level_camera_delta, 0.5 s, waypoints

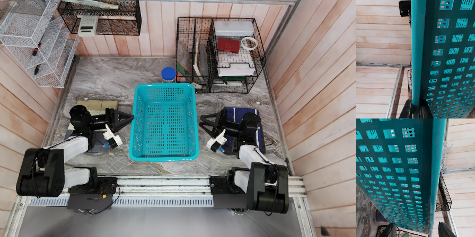R 114 764 393, -95 2 30, 1 -99 10, 46. L -176 747 396, 99 -1 15, 1 100 -1, 6. Camera 950, 2 88 47, 100 -2 0

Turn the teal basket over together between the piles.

R480485500510485499456 L500501500500500500494
